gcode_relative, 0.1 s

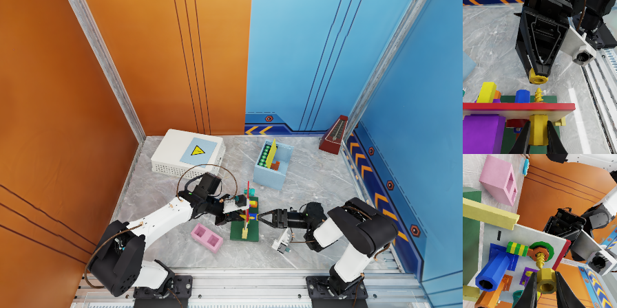R 200 -44 144, 8 100 0, -34 3 94, 21. L 204 30 144, -5 -81 -59, -100 7 0, 18. Camera -127 61 900, 64 0 -77, 0 -100 0

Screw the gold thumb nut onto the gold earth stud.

T1 G91 G1 X0.0 Y-0.2 Z0.4 A0.0 B0.0 C0.0 S0.0
T2 G91 G1 X0.0 Y0.0 Z0.0 A0.0 B0.0 C0.0 S0.0
